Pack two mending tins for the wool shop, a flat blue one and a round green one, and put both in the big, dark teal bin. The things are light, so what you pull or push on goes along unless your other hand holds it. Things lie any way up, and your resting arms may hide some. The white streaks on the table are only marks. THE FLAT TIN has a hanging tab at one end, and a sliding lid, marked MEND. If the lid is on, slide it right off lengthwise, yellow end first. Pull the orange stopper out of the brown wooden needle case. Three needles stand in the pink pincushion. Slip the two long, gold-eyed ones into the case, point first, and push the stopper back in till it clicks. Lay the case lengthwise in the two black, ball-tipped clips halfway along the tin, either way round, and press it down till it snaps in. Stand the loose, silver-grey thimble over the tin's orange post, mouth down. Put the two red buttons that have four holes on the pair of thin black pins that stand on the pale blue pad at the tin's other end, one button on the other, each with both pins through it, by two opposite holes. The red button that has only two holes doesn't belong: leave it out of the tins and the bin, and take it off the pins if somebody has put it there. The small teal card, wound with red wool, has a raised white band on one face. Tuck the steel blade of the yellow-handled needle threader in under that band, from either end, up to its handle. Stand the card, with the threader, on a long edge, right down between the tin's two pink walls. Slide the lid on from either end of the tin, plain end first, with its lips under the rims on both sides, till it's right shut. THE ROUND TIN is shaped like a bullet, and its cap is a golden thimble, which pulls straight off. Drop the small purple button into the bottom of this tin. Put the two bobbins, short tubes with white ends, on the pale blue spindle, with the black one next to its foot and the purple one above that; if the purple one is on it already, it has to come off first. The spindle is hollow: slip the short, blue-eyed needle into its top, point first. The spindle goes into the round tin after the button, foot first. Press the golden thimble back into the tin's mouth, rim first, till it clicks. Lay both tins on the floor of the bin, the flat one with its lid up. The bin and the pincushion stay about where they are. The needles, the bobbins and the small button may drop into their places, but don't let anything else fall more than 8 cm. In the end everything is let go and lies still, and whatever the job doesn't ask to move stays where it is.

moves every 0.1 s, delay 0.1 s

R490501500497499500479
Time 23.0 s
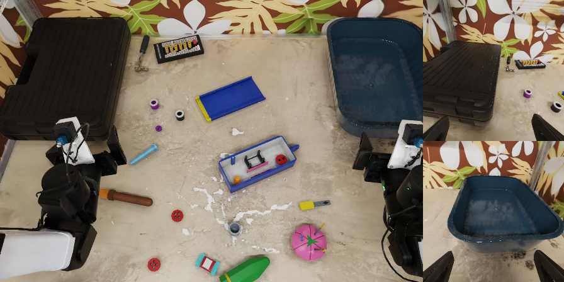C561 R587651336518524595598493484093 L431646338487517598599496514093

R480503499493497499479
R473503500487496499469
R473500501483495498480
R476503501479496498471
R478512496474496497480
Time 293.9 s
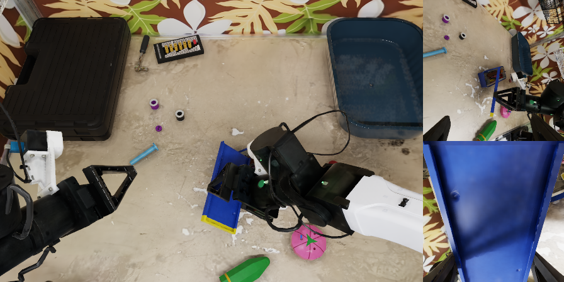C561 R503653304430570517568572484081 L464617298558550565565424500090

R503463510510497526500 L530488508505504481500
R503459510511497529500 L535485508505505478500
R501463506510497525500 L530488506505505482500
R504460508511497527500 L534488504503507481500
R505455509512497529500 L538486506503509479500
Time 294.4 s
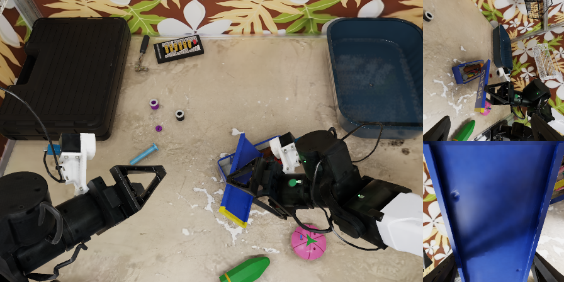C561 R509649308417551523549586485081 L475617300570536561549413496090

R512454509512497532500 L546491505501513476500
R515452510513498534500 L551493502500516475500
R515448508515497535500 L550490501500516474500
R515446506517496535500 L550485500501518473500
R517447505516495530500 L545488499501519473500
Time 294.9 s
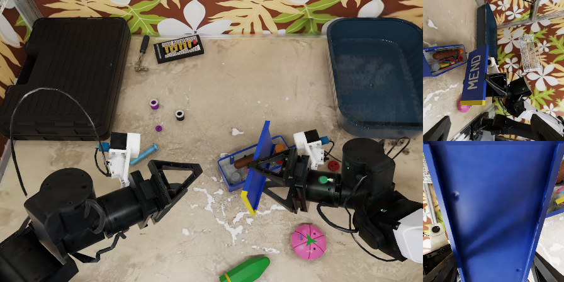C561 R518643313407521531517597485081 L493624301586524544527404500090

R518447504516495524500 L541492497501519473500
R511452499516494517500 L528487494504515478500
R504463494514494511500 L522484492506513480500
R499477491511494506500 L517480493509511482500
R498485491509495504500 L516492494507510486500
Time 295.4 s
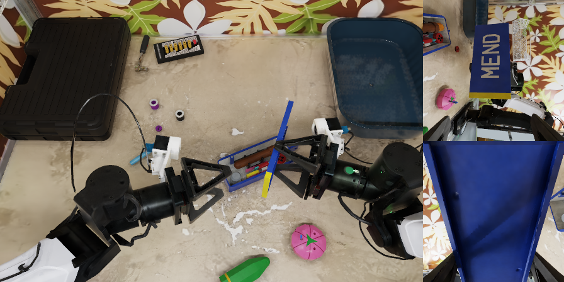C561 R523633315405504532502600493081 L503629302594511531510401504090

R498488493508496503500 L513498492505509489500
R499490494507496502500 L510493492505507490500
R499491496506497502500 L510488493506506491500
R499494497505498501500 L510487495506504493500
R499496498503499501500 L510489496505503495500
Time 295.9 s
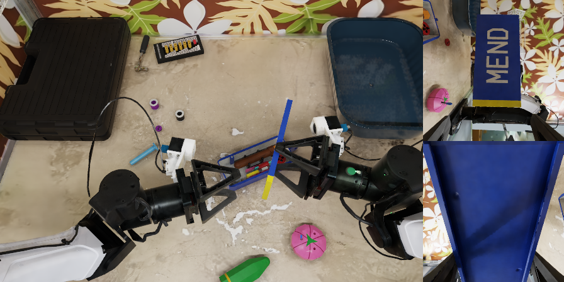C561 R522630314404500529500600499081 L507632301597504525503400504090

L511490498504503496500
L511490500504502496500
L511490502504501496500
L508489501504500497500
L505489502505500497500
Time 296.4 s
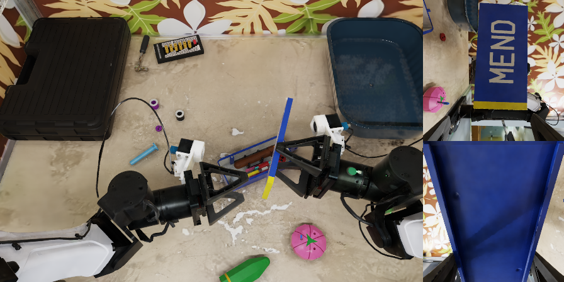C561 R522629314404499528499600500081 L510633301597503522502400504090

L503489502504499497500
L503490502504499497500
L503490502504499497500
L503490502504500497500
L502492502503500498500
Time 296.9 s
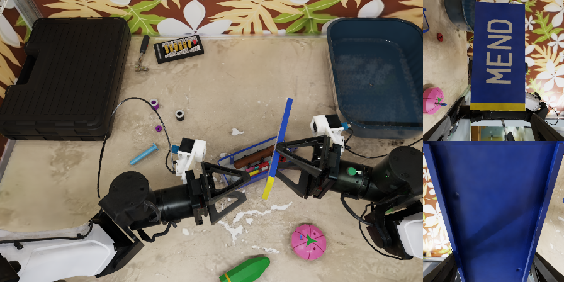C561 R522629314404499528499600500081 L511631301597501523500400502090

L501495502
hold
hold
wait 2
L507499503501500501500
L513499505502501501500
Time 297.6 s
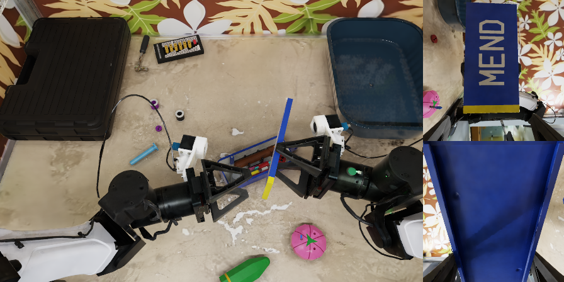C561 R522630314404499528499600500081 L511629301597499523499400501090

L515499506
L514503504
L511505503
L510506502
L506506502
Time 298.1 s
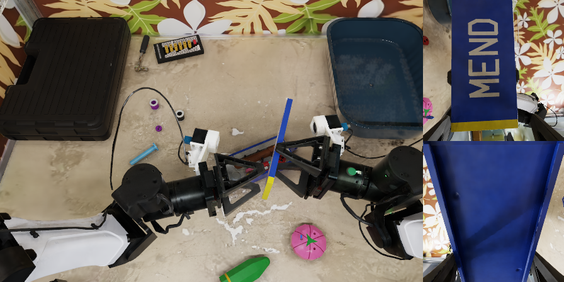C561 R522630314404499528499600500081 L517628303598499521499400499090

L506505502
L507504502
L509505502
L510504500
L508503498
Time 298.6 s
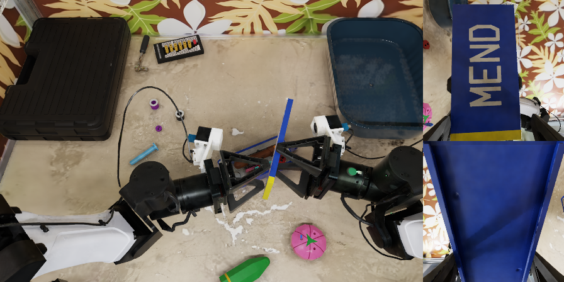C561 R523630314404500529500600499081 L519629306597499524499400499090

R499498499 L507503496
R499498499 L506502495
R499498499 L506502494500503501500
R499498499 L506502494500503501500
R499498499 L506502494500503501500
R498498499 L506502494500503501483
R498498498 L505502494500503501483
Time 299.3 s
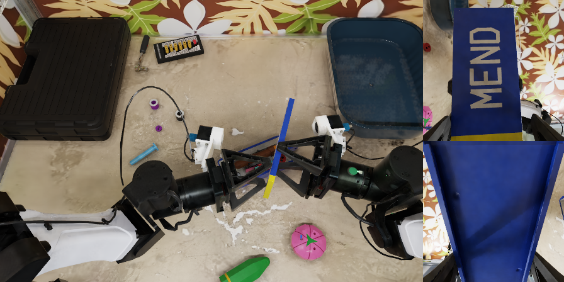C561 R523630314405500530500600499081 L519630306597500526501400499079

R498498499 L505498494500503500491
R498496499 L504499493499504500500
R498496499 L504499493499504500500
R498496498 L504499493499504500500
R498496498 L503499493499504500500
R498496498 L503499493499504500500
R498496499 L504499493499504500500
R498496498 L504499493499504500500
R498496498 L503499493499504500500
R498496498 L503499493499504500500
R498496498 L504499493499504500500
R498496498 L503499493499504500500
R498496498 L504499493499504500500
R498496498 L504499493499504500500
R498496498 L503499493499504500500
R498496498 L503499493499504500500
R498496498 L503499493499504500500
R498496498 L499499493499503500519
R498496498 L495499493499503500519
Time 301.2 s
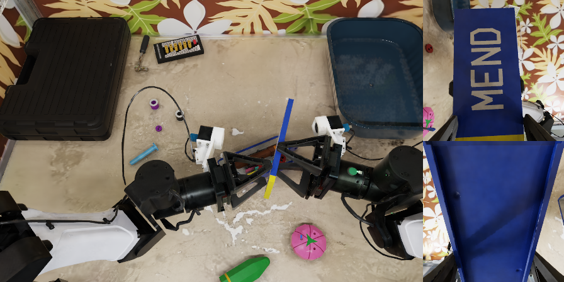C561 R523631314405501530500600498081 L520629306597500526501400498087

R498495499 L492500492499503500510
R499495500 L490500492499503500500
R499495500 L487501491499503500500
R500495500 L487501491499503500500
R501496502 L487501492
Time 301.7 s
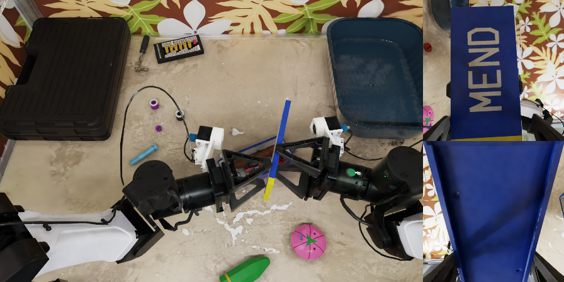C561 R522631313404500528500600498081 L519629305597500524500400498092

R502497503 L486502494
R502498504 L488502494
R502498504 L490502496
R502499504 L491502498
R501500502 L491502499
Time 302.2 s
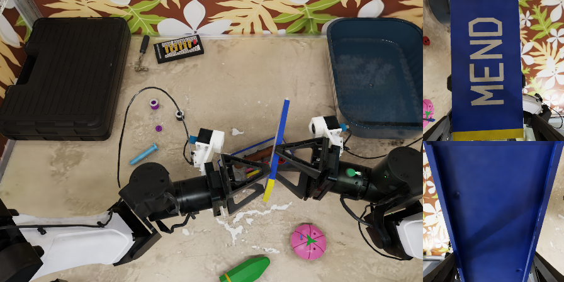C561 R522630313404499527499600500081 L519629303598500521500400498092

L490502500
L490502500
L490502500
L490502500
L492501501
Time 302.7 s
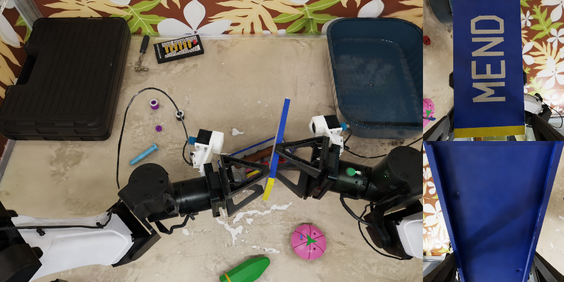C561 R522630313404499528499600500081 L518629302598500521500400498092

L494501502
L496501503
L498501502
hold
hold
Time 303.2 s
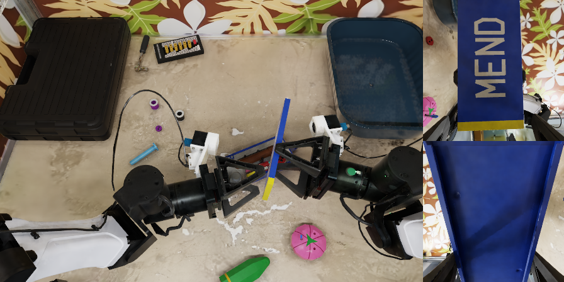C561 R522630313404499528499600500081 L516629303598500522500400499092

hold
L503500501
L506500501
L506500501
L509500502500499500500
L511500503
L511499503
L512500505500498501500
L513502505
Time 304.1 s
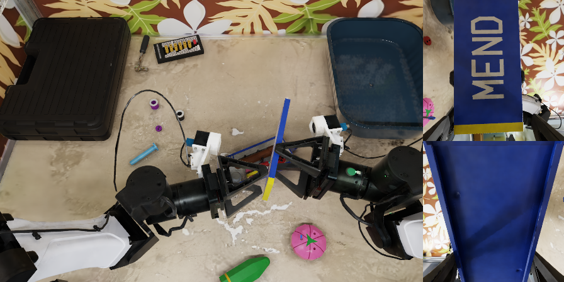C561 R522630313404499528499600500081 L518628303597499523500400498092

L512503504
L510504504
L507504504
L507505503
L507505503
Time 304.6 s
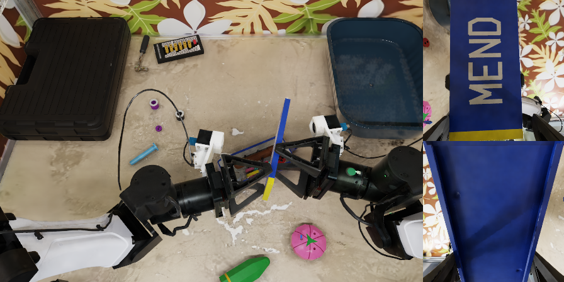C561 R522630313404499528499600500081 L519628303597500524500400499092

L507504503
L506503502
L503502501
hold
hold
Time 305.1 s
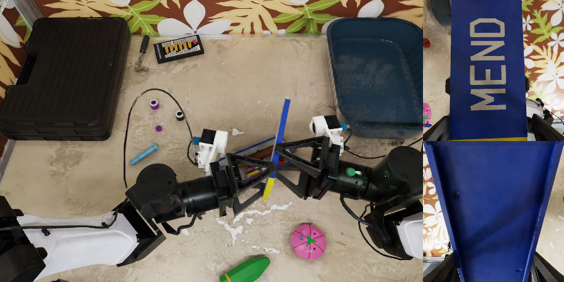C561 R522630313404499528499600500081 L521629304597501524501400500092

hold
hold
hold
L500500499500499500481
L500500499500499500481
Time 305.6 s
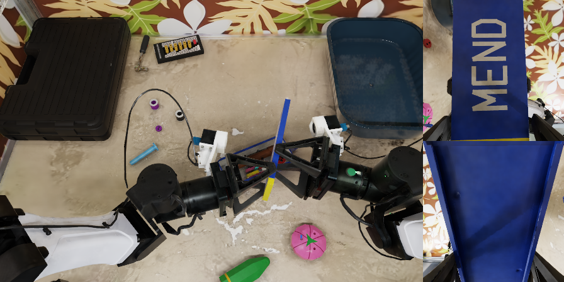C561 R522630313404499528499600500081 L521629304597501524501400499083

L500500499500500500490
L500499499500500499493
L500499500500500499493
L500499500500500499493
hold
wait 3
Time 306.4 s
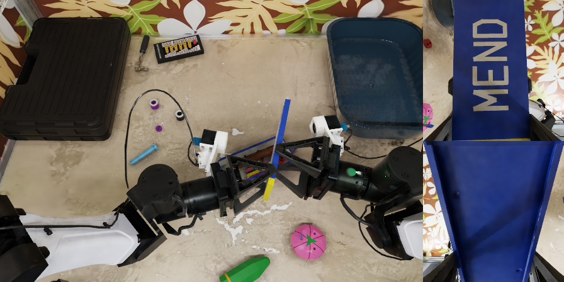C561 R522630313404499528499600500081 L521630304597501525501400499081

hold
hold
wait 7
R500500501500500500514
R500500501500500500511
R500500501500500500507
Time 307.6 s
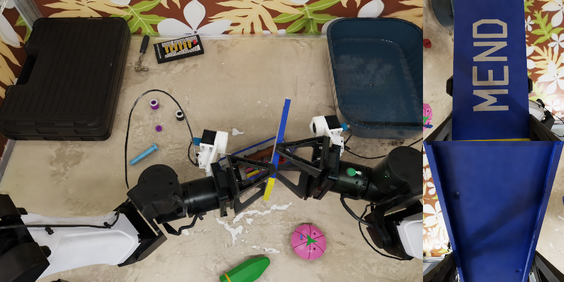C561 R522630313404500528499600500091 L521629304597500525500400499081

hold
L499502500
L499503500
L499503500
L499502500
R510500498 L499502500
R520500495 L499502500
R530503494502499499500 L487504499501500502490
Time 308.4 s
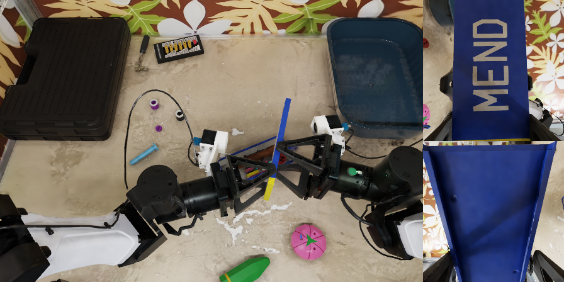C561 R525630315405500530500600500091 L521629304597500525500400499081

R533504489504495498500 L474506499502500503490
R523507492510488495480 L468509499506503508490
R513509494515483493480 L469506499512507511490
R504511497518479491476 L476507496516512515490
R503513500519479490486 L479514492516514518490
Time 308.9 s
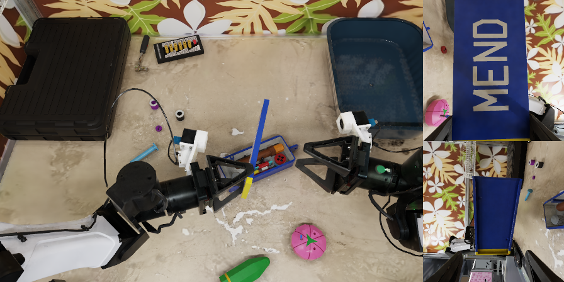C561 R535632317402503522506599514062 L509633306597509524512401490081

R504515500519479490479 L481518490515516520490
R504519499517479490486 L481517491515516520490
R504522495515479490479 L481514493516516519490
R505525494514478490486 L480513493516516519490
R507524493516476490481 L480514492516516519490
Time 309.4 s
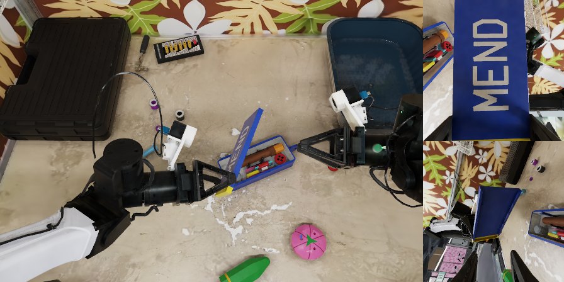C561 R535636323401513508515592535028 L500640306594529515533410470081

R508519492520474489488 L479515492516516519490
R508515491523471489494 L478514491516516519490
R508513490525469488500 L477513491515516519490
R508511489526468487500 L477512491515516519490
R509510488525467487500 L476511492515516518490
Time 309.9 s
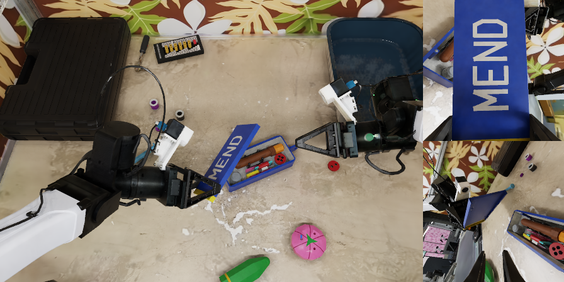C561 R537642328403525497519581555020 L493646306587548509545426451081

R509510487523467487500 L475512493516515519490
R509509485520470489500 L474514495515514519490
R508509483515474490500 L474514495515514519490
R506509485512478490500 L474514497515513519490
R504509491511480491500 L474514498515513520490
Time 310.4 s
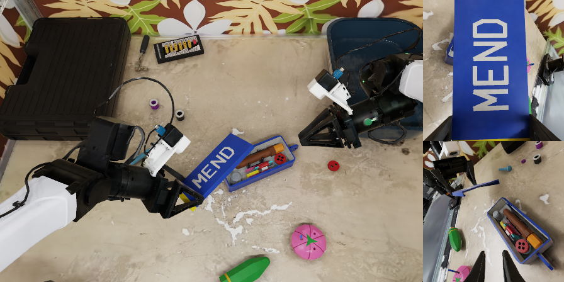C561 R540647331414546480509553584020 L484651306576565508551449430081

R504511494510481491500 L474513498515512520490
R504512495510482490500 L474512500515512519490
R504512496509482490500 L474510501515512519490
R505512496510482490500 L474509501515512519490
R505512498510482490500 L474509501516512519490
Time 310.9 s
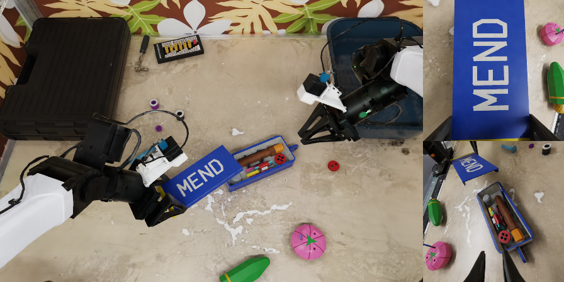C561 R542651335427564476495530595020 L475658306560579512549476416081

R505513497510483490500 L472511501515511518490
R505513498511483490500 L470515499514511518490
R505514500511482490500 L476522497509508514490
R505513501511483491500 L486523497506506509490
R503511499507487493500 L493516500503503504490
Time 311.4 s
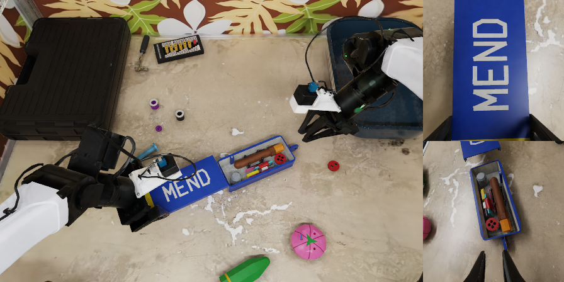C561 R544655340442579478477510597020 L466666306545587519540500408081

R503512498507487493500 L497508502
R503512499507487493500 L499503503
R502510499506489494500 L500501500
R501510497503492496500 L499502498
R500510495500494497500 L499502497
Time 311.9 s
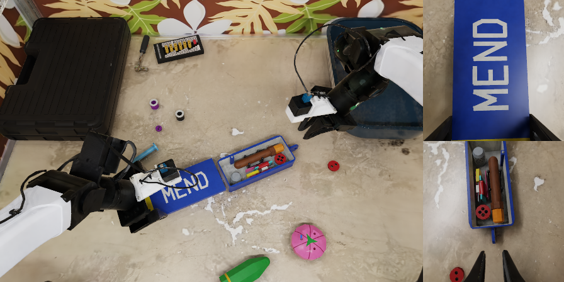C561 R545659343451586483466499594020 L465666307545587522539503408081

R499511492498495498500 L499502496
R498513490497495499500 L500502496
R498514489496496499500 L500502496
R498514487494497499500 L500501496
R498512485493497499500 L500501496
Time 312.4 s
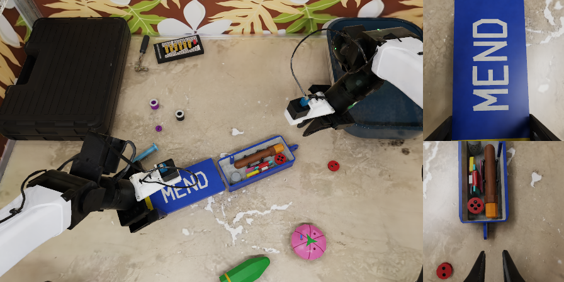C561 R546661345454588488463493593020 L465667307544587521540502408081

R498510484492498499500 L501500497
R498509483492498500500 L501500498
R498509483491498500500 L501500499
R498508482491499500500 L502500499
R498507484492499500500 L501499500
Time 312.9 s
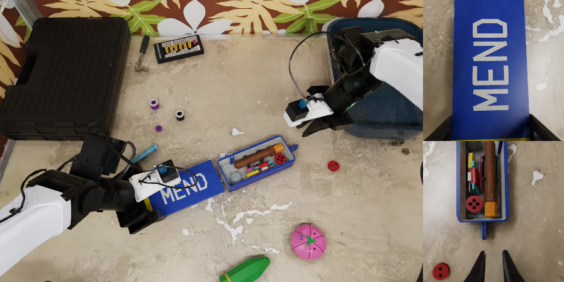C561 R545662345455588486461495592020 L465667306544587520540501408081

R499503486493499500500
R499500491495500501500
R499499495
R499498498
R499498500
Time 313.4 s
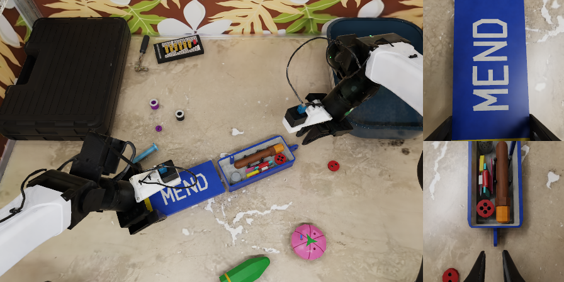C561 R545663341455587480461501592020 L465667306545587520539500408081

R499498501
R499498502
R500499502
R500499502
R501499502
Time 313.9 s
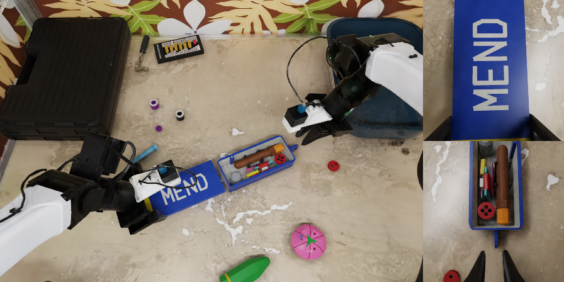C561 R545663341454586480461501592020 L465667306545587520539500408081

R500499502 L500500500501500500504
R500499502 L500500500501500500490
L500500500501500500493
R496507501 L500500500501500500493
R493513500 L500500501501500500493
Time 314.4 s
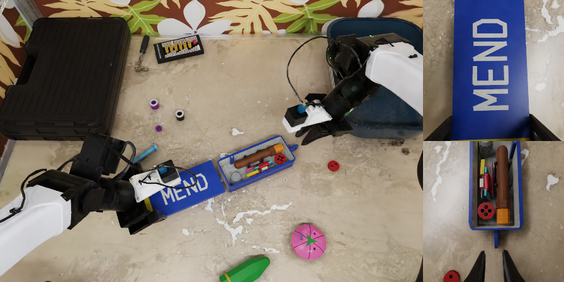C561 R545663341454586480461501592020 L465667306545587519539500408081

R492515500
R492518499
R493518500501500500500
R495516500
R496513501
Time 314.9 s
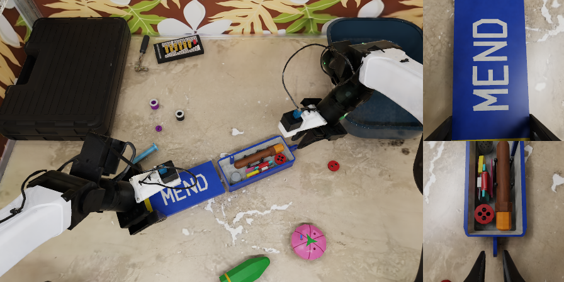C561 R543668340454587480460500592020 L465667306545587520539501408081

R496511501
R496512501
R496513499
R496514498
R496511499
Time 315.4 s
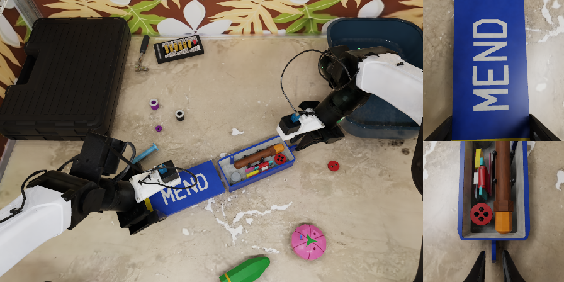C561 R543671340454587480460500592020 L465667306545587520539501408081

R496508500
R497505500
R497504499
R497504499
R498503499
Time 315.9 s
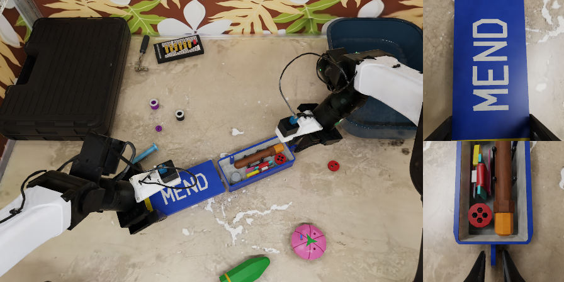C561 R542673340454587480460500592020 L465667306545587520539501408081

R499502500500500500481
R500501500500500500481
R500501500500500500495
hold
hold
hold
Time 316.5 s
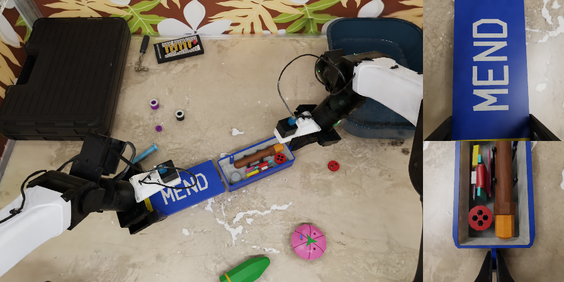C561 R542673340454587481460500592005 L465667306545587520539501408081

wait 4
L498494498
L496487496
L498491496
L500498498
L503504501
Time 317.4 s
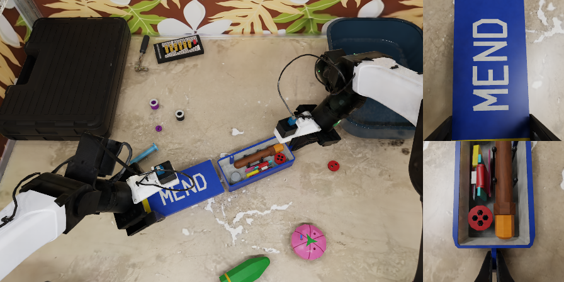C561 R542673340454587481460500592005 L465665305545587521539502408081

L504507501
L503507502
L504507501
L503506501
L504505501
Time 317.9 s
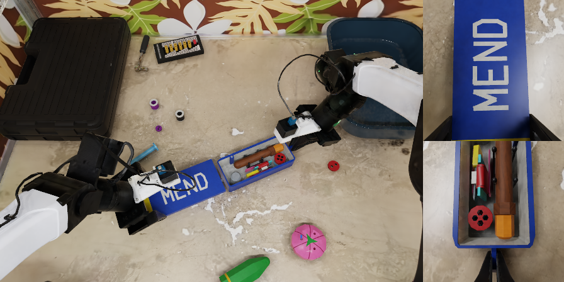C561 R542673340454587481460500592005 L466666306545586522538503408081

L503505501
L503505501
L503504501
L502504501
L502503501
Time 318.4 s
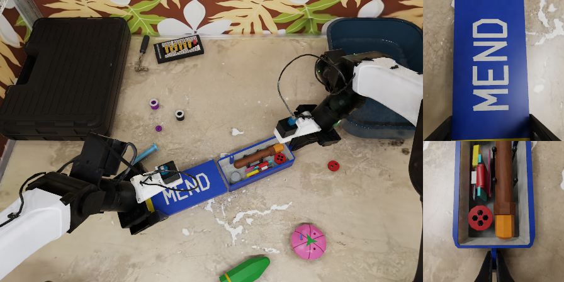C561 R542673340454587481460500592005 L466666306545587521538503408081

L501503501
L501503501
L501503501
hold
L501499502
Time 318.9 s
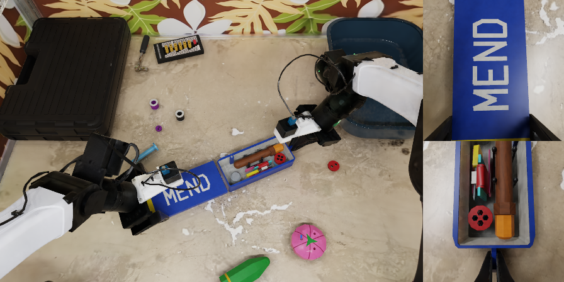C561 R542673340454587481460500592005 L466667306545587520539501408081

L500499502
L500498501
L500499501
L500498501
L500498501
hold
L500498501
L500499501
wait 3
L501499501
L502499501
L502499502
L502500501
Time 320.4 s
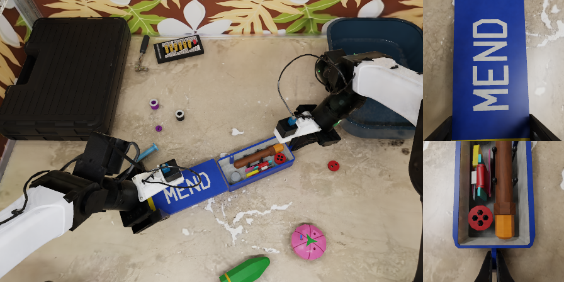C561 R542673340454587481460500592005 L467666307545587521540502408081

L503501500
L503502500
L503502500
L503502501
L503501501
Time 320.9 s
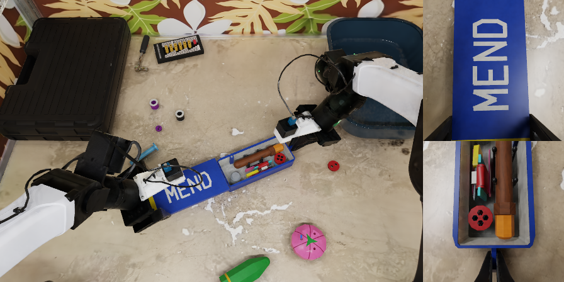C561 R542673340454587481460500592005 L467666307545587520539501408081

L503501501
L503501502
L503501502
L502502502
L500503502
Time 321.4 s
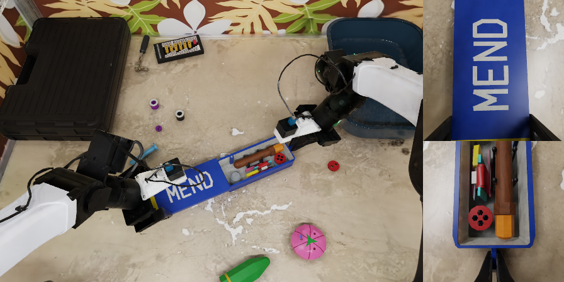C561 R542673340454587480460500592005 L468667307545587520539501408081

L500504502
L500504502
L502503501501500499490
L504503501
L506503501
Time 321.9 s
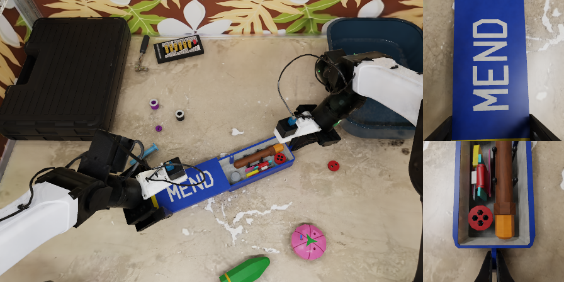C561 R542673340454587480460500592005 L468667308545587521539502408081

L507503501
L511503502
L515502506
L520501509
L522500510
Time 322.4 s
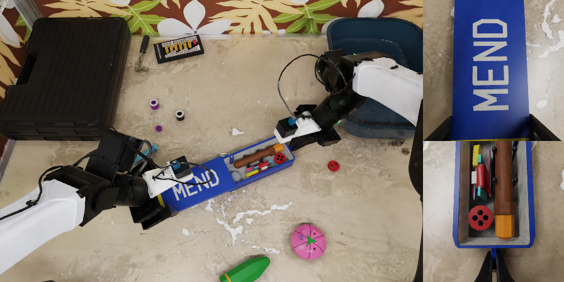C561 R542673340454587480460499592005 L473667310545587521539502408081

L526500512
L530500513
L533500515
L535500516
L535500516
